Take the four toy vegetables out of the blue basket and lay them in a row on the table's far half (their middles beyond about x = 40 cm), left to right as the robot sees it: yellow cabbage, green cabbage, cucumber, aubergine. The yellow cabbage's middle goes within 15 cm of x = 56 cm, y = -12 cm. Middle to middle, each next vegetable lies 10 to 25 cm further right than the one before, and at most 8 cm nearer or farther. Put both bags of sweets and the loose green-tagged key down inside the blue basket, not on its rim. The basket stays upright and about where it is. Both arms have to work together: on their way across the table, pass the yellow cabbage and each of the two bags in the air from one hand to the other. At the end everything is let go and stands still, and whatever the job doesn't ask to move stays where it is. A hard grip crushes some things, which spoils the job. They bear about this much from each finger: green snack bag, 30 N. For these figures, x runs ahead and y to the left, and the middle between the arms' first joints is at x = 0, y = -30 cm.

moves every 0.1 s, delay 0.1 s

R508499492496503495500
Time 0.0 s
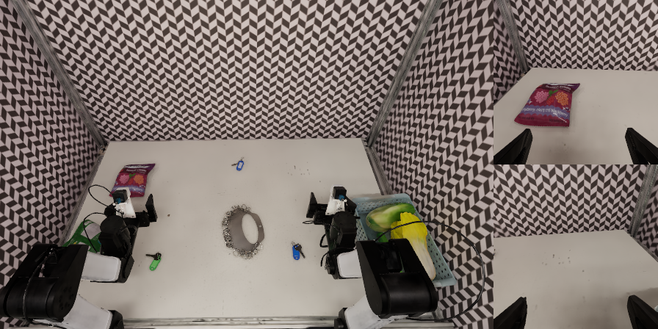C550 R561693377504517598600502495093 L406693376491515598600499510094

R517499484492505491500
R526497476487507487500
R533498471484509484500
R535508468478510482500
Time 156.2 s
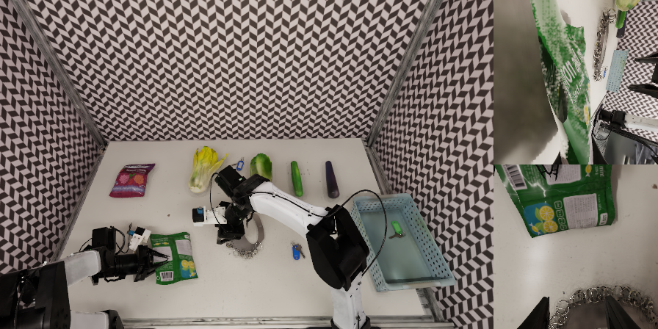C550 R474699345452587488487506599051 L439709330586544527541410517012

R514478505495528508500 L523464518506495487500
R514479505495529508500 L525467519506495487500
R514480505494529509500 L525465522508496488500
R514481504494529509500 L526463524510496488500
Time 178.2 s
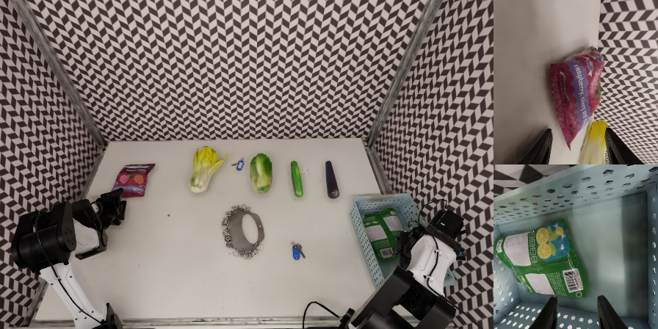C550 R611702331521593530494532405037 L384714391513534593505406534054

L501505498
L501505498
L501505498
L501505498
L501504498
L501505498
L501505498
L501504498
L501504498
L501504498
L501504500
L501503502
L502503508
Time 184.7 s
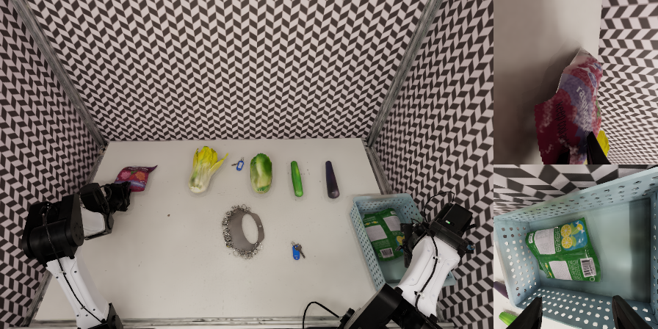C550 R608689333523588541498543410065 L387713404514538591504408538015

R454494505522490510500 L499479500503500500500
R454494507522489510500 L499481502505500501500
R456491509523488510500 L498481504506500501500
R455490510523487511500 L498482504506499501500
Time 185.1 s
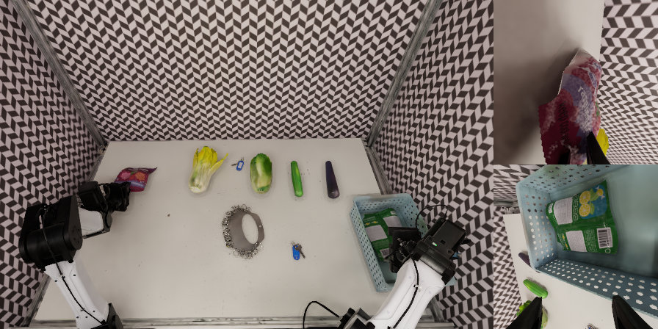C550 R595686333513578561501561421065 L387712403515541590503409541015

R455489511523486512500 L498481504506499501500
R455489510522485512500 L498481504506499501500
R455489510521484513500 L497482504506499501500
R455488510521483513500 L497483505506499501500
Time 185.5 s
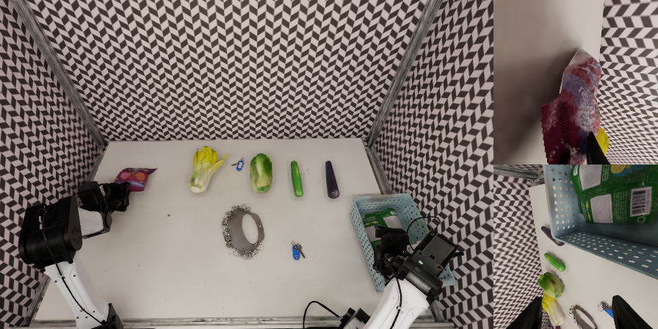C550 R583682335498564577504577436065 L387712402515541590504409541015

R454487509520481513500 L498486505506500501500
R454486509520480513500 L498487505505500501500
R453486508519478513500 L498487505505500501500
R453486507518478513500 L498488505505500501500
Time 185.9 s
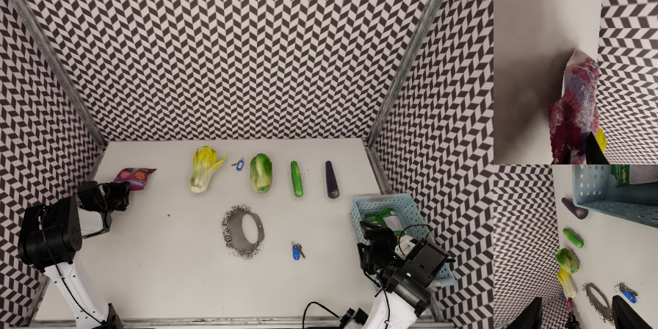C550 R571679337480547586504588452065 L387711403514540590503408540014

R454484506517477512500 L499489504505500501500
R455483506516477512500 L499490504504500501500
R456483505515477511500 L499491503504500501500
R456483504515476511500 L499492503503500501500
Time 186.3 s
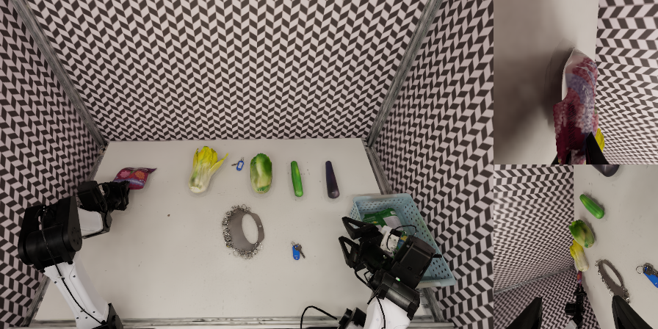C550 R558675339457531585502594466065 L387710403514539591503408539013

R457482503514476510500 L499493503503500501500
R459481503514476509500 L499494502
R460481503513476509500 L499495502502500501504
R460483503512476508500 L500496502
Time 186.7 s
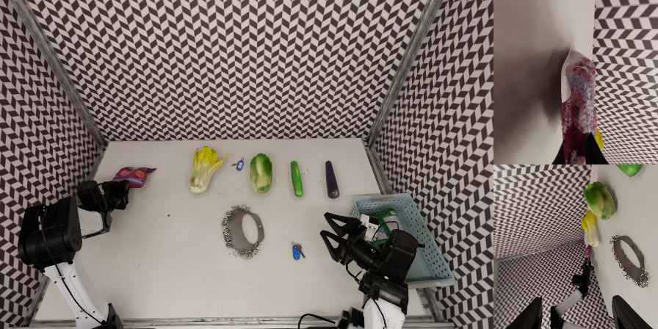C550 R545671341435517574499597477065 L387709403514538592503407537013

R460482501512475507500 L500497501
R461480500513475506500 L500497501
R473483498511483504500 L500497501
R476485496511484502500 L500498501
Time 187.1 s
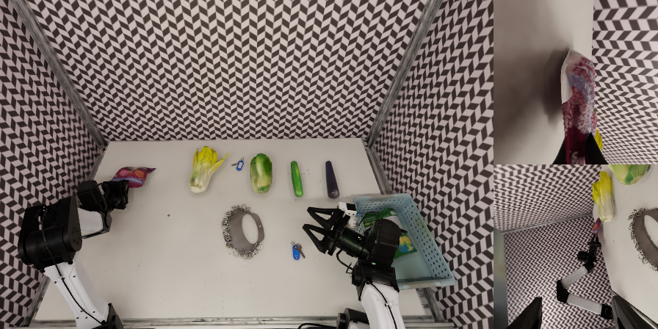C550 R534668343418506556495598481065 L386709403513537592503407537012

R477486494510486502500 L500498501
R475488494509484501500
R480489495508487501500
R485488497507490501500
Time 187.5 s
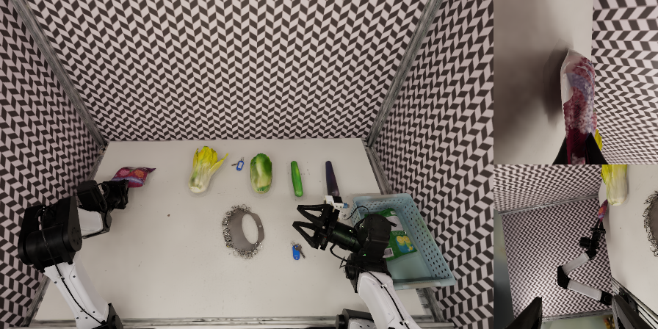C550 R527667343410502544494599485065 L386709403513537592503407537012

R486485496509491500500
R487487496508491500500
R487489496506492500500
R488491497505492501500
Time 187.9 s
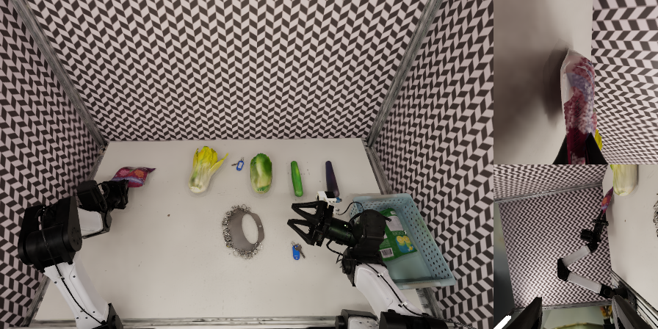C550 R524665344407499537495599488065 L386709403513537592503407537012

R488492497505492501500
R490493497505494500500
R493493496504496500500
R495493495504497500500
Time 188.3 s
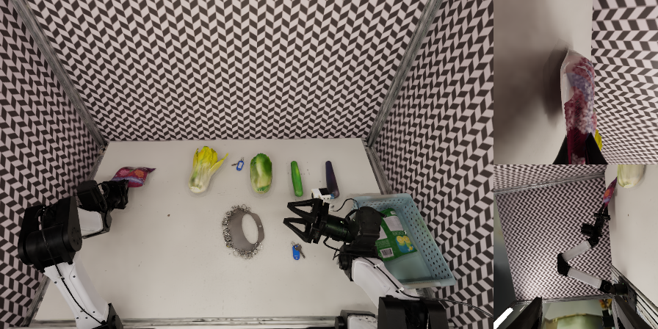C550 R521664344405498531495599489065 L386709403513537592503407537012

R497494496504498500500
R497495496503498500500
R497496496503498500500
R497496497
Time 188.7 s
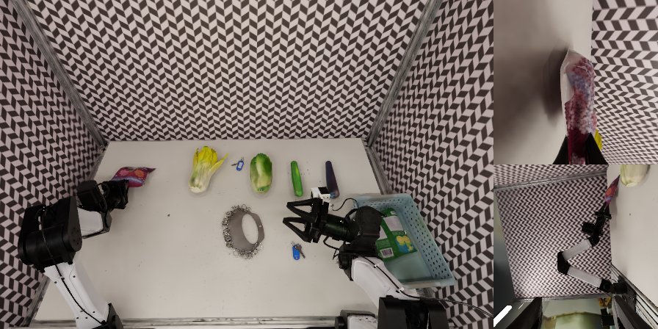C550 R521663344405498530495599491065 L386709403513537592503407537012

R498497498
R499498499
hold
hold
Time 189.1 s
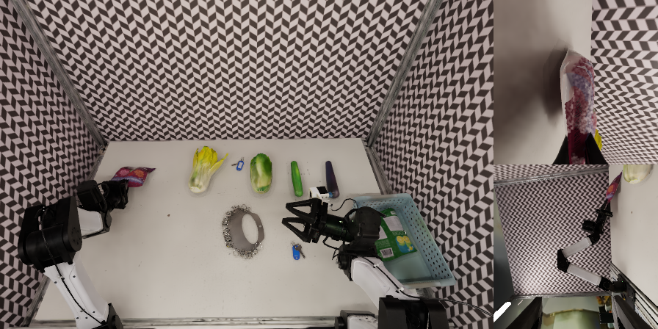C550 R520663343404497528495600492065 L386709404513537592503407537012

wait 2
L501488500
L501475500
L501461498500503499500
L500453497500505498500
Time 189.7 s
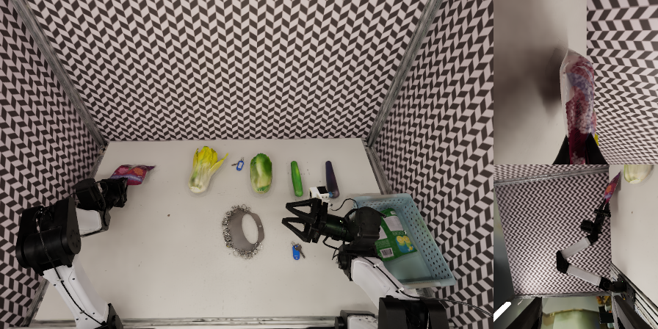C550 R520663343404497528495600493065 L386703404513535593504406535012

L501453492500510495500
L501457486499515492500
L511469479498519490500
L523477476498522489500
